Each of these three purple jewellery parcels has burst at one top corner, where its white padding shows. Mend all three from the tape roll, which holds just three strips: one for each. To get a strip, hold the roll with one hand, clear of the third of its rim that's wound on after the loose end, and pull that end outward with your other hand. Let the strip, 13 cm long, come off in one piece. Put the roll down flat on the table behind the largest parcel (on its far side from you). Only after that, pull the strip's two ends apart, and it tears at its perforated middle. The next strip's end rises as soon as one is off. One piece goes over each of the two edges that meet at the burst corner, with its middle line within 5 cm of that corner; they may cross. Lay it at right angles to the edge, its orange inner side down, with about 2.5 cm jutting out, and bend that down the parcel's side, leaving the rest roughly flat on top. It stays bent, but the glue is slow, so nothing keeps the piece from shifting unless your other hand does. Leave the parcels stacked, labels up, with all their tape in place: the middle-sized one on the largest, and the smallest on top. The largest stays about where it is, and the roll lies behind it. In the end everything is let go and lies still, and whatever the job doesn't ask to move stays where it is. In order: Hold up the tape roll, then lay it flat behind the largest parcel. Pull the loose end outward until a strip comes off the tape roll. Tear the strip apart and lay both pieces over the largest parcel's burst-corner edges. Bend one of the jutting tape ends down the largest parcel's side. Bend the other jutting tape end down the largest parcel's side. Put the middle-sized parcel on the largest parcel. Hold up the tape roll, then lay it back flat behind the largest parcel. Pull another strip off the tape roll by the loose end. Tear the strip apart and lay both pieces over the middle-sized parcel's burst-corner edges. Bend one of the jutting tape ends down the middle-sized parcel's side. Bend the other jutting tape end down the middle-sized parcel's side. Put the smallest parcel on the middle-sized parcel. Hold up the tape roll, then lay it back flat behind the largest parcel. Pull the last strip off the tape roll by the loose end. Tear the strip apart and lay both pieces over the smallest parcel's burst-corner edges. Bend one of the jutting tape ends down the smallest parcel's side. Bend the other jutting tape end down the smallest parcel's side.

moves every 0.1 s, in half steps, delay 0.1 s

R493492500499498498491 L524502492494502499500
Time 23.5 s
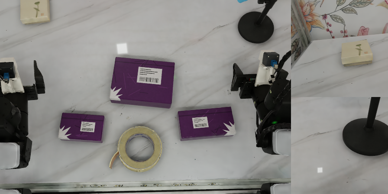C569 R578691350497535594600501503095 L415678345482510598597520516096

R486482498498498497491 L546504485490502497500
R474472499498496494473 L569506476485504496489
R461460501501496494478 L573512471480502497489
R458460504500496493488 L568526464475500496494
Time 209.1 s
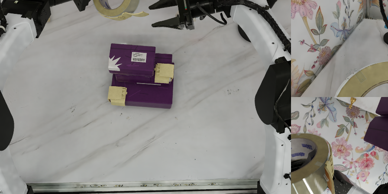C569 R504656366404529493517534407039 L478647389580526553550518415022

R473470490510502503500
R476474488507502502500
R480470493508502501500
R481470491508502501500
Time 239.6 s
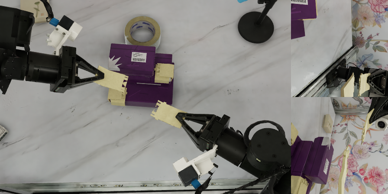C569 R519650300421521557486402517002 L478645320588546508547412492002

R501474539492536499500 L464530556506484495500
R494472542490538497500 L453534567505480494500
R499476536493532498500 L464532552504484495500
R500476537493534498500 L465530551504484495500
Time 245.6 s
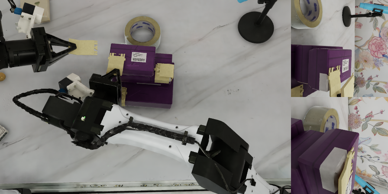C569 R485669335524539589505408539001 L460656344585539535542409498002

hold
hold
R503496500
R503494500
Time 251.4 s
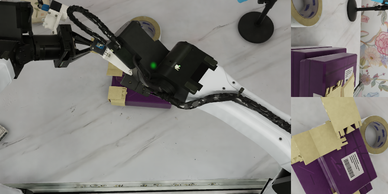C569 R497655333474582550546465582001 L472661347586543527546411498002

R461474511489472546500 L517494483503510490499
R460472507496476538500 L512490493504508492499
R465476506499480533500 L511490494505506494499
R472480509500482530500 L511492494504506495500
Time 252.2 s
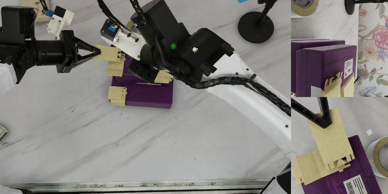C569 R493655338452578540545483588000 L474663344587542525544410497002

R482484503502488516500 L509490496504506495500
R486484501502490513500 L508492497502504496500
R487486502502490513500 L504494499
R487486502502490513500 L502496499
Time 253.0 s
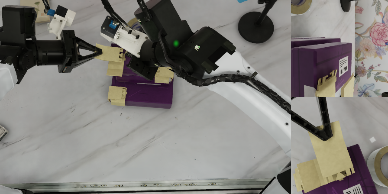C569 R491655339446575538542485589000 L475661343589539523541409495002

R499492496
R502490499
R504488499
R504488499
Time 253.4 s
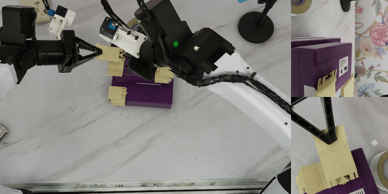C569 R490655338444575537541486590000 L475661343589539523541409495002

R503490500
R502496499
hold
hold
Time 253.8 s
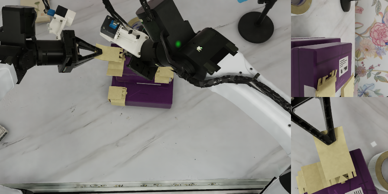C569 R491653338444574538541485590000 L475661343589539523541409495002

hold
L501510502
L504520502
L506526501
L506530501
L505526504
L504526505
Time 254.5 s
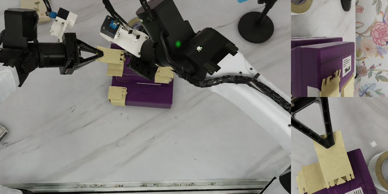C569 R491653338444574538541485590000 L475663343589539523541409494002

L502530506
L502534506
L502532506
L502530506
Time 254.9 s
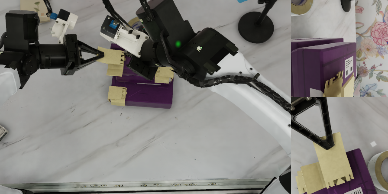C569 R491653338444574538541485590000 L476664343589538524541409493002

L501528504494498502500
L501528504493498500500
L501528504493498500500
L501526504493498500500
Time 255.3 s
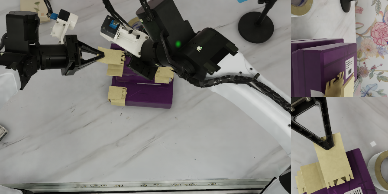C569 R491653338444574538541485590000 L476665343589538524541409492002

L501522504494498502500
L500514503
L498506501
L498504501
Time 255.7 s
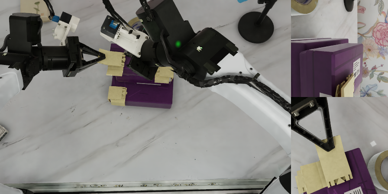C569 R491654338444574538541485590000 L476668343589538523541409495002

hold
hold
hold
hold
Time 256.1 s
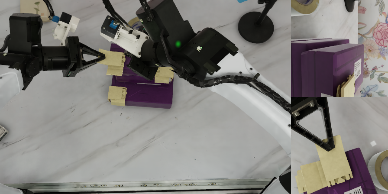C569 R491654338444574538541485590000 L476668343589539524541409495002

hold
R489516506501500502500
R479532508502500503500
R470558517
R465582523
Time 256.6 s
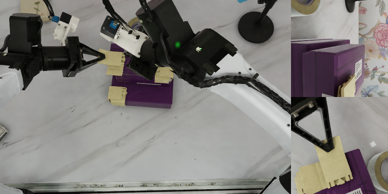C569 R490656339444573539542485590000 L476668343589539524541409495002

R465568521
R471562519
R478550514499500498500
R483544510
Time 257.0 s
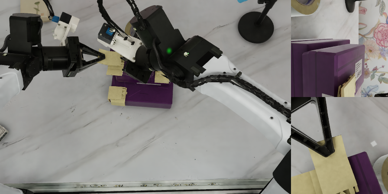C569 R488663341444574538542485590000 L476668343589539524541409495002

R483548507496500495500
R486544505
R488538501
R490530503
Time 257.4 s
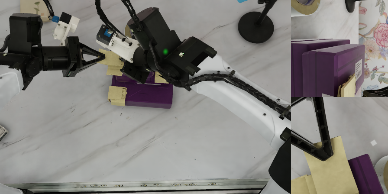C569 R487667342445574538542485590000 L476668343589539524541409495002

R491526502
R491526502 L500500500500500500514
R491526502 L500500500500500500514
R491526502 L500500500500500500511
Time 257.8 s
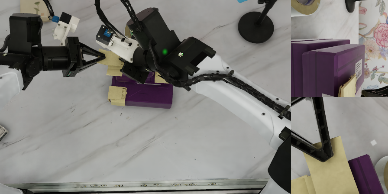C569 R487667342445574538542485590000 L476668343589539524541409495009

R493526500
R496518498
R499510498
R500510497 L487498500
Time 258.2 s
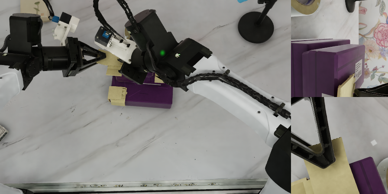C569 R486669342445574538542485590000 L476668343589539524541409495014

R500510497 L473498500
R500510497 L467506499
R500508497 L466512501
R502508496 L479520498
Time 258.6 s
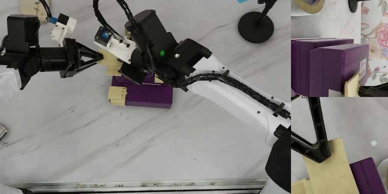C569 R485669342445574538542485590000 L473669343588540524543410496014

R502508496 L492528496
R505510496 L504532495
R505508496 L512532496
R505508496 L522526496
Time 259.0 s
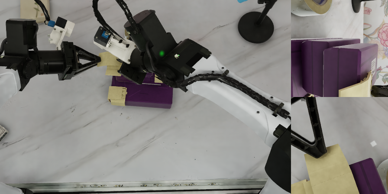C569 R485669343445574539542485590000 L472673343588540524543410495015

R505508496 L529518499
R505508496 L527508503
R503508498 L519504506
R503506498 L509502508
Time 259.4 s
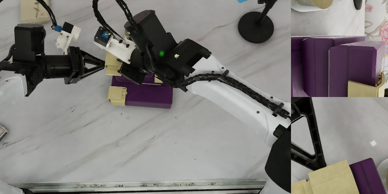C569 R485669343445574539542485589000 L475676342589540523542409495015

R502506496 L508500507
R502506496 L508500507
R502506496 L508500504
R502506496 L493500508
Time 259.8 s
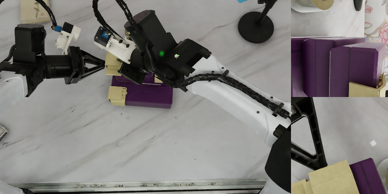C569 R485669343445574539542484589000 L475677342589540524541409496015

R502506496 L479500508
R502506496 L459492505506496501500
R502506496 L443482500507494500500
R502506496 L449450485513488500495
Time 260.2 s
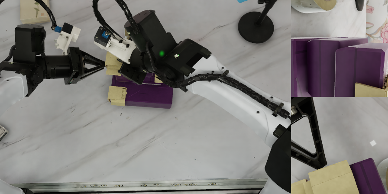C569 R485669343445574539542484589000 L474678343588540524542410496015

R502506496 L465422466517486500495
R502506496 L485422464517490500500
R502506496 L502422466517490503500
R502506496 L515438466511490504500
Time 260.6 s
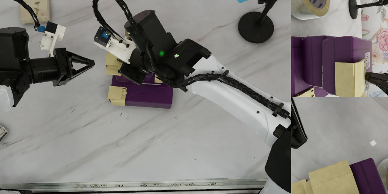C569 R485669343445574539542484589000 L469669339586538533543410490010

R502506496 L519452466506490505500
R502506496 L526458471505490504491
R502506496 L526472481505490504491
R502504496 L525484484502490503500
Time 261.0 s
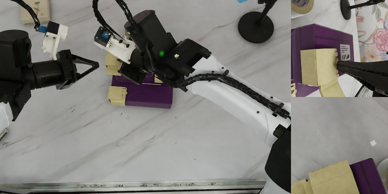C569 R485669343445574539542484589000 L475661333585538537546412487000

R502504496 L511488494502492503500
R502506496 L506486501506492501500
R500504497 L507486502507492500500
R500504497 L512488499506494498500
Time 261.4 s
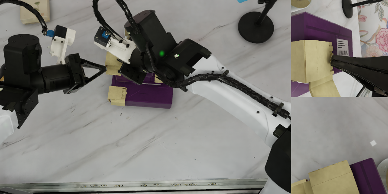C569 R485669343445574539542485589000 L478662332583540538547413488000

R502504496 L512486499506494498500
R500504497 L507482502508494497500
R500504497 L505482504509496498500
R500504497 L507484502509496498500
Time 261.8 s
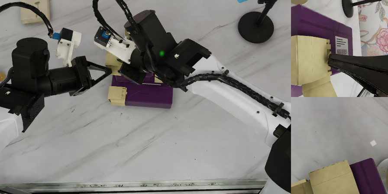C569 R485669343445574539542485589000 L481663331583540538547413489000

R500504497 L506484501508496497500
R500504497 L501486502506496498500
R500504497 L495484504506496498500
R500504497 L494482505506496498500
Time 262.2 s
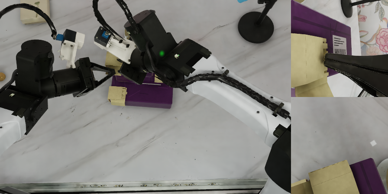C569 R485669343445574539542485589000 L483664331583540539547413488000

R500504497 L492482503506498498500
R500504497 L494484502506498498500
R500504497 L494484502
R500504497 L496488501
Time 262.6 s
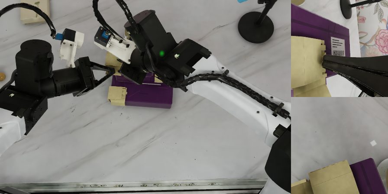C569 R485669343445574539542485589000 L483662331583539540547413487000

R502504499 L496494501
R502504499
R500504497
R500504497
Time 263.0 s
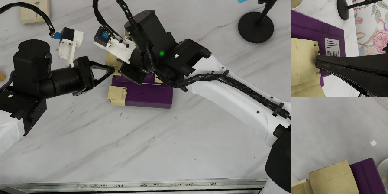C569 R485669343445574538542485589000 L483661331583538540547413486000

R500504497 L494514512
R500504497 L488528521501498502500
R500504497 L490536513
R500504497 L494542499
R502504499 L500538490
R500504497 L502534493
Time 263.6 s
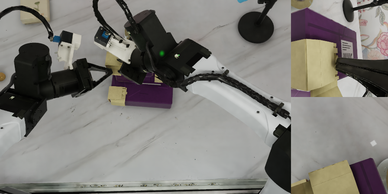C569 R485669343445574538542485589000 L481667332582539542547413488000

R500504497 L504534502
R500504497 L504536509
R500504497 L504534522
R500504497 L504532529
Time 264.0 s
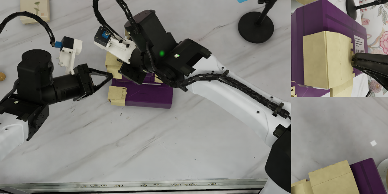C569 R485669343445574538542485589000 L481671332582538542547413487000

R500504497 L503522528
R502504499 L502514523
R502504499 L503500518
R500504497 L504494515
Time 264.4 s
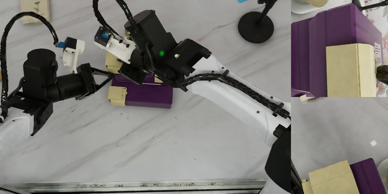C569 R485669343445574538542485589000 L481676334582539541548413489000

R500504497 L502492513
R502504499 L502492513
R502500499 L503492500
R502496499500500500500 L503492488
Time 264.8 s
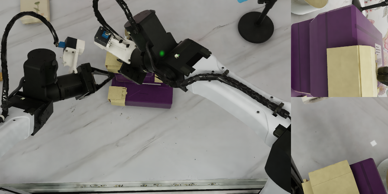C569 R485669343445574538542485589000 L481676335582539541548413488000

R502488499501500502500 L489474471
R502480499502500503500 L471458454
R503472498504500505500 L457442452
R505462496506500505500 L452444456
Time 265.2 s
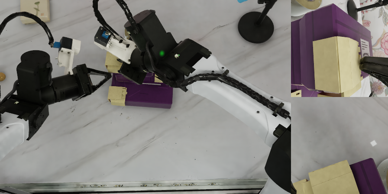C569 R485669343445574538542485589000 L479670332582536544547413485000

R505462496506500505500 L471476464490506503500
R507446492509500508500 L491496474487506502500
R508430491511500512500 L502506479488508501500
R513416490514500512500 L504506485491506502500
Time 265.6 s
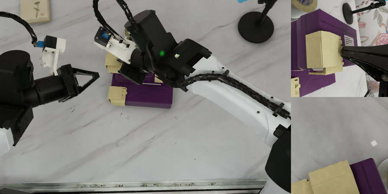C569 R486669342445574538542485590000 L473665329582537544547413485000

R510406493515502514500 L502500489496506501500
R504398499519502516500 L502496493
R498390507523502521500 L504494495
R497386512521502519500 L500496497
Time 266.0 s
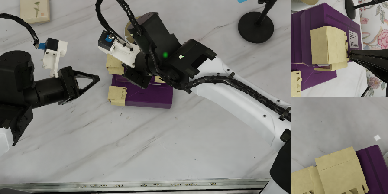C569 R489669339448578535541487590000 L474665327582539542548413487000

R496382515520502517500 L502498499
R499378518517502517500 L500498500
R498378521517502517500
R497392520516502515500
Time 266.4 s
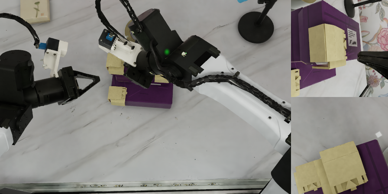C569 R490665337449579533541488591000 L474665327583539541547413487000

R497406520517502513500
R498416521516502511500
R493422525517502513500
R492426526518502514500
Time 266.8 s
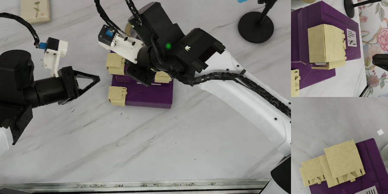C569 R491661336450581531540490591000 L474665327583539541547413486000

R490430527519502516500
R490426530520502517500
R487424532521502519500
R485422534524502519500
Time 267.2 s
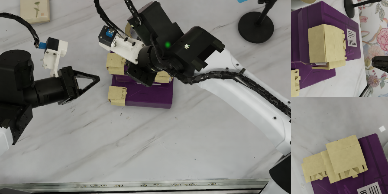C569 R492662335451582530540491591000 L474665327583539541547413487000

R485430531521502519500
R488446521518502514500
R492456513513502510500
R496464508510500507500
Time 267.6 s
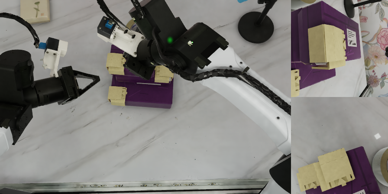C569 R490657339448578534541488590000 L474665327583539541547413487000

R500474503508500504500
R503484500
R503496500
R503504500
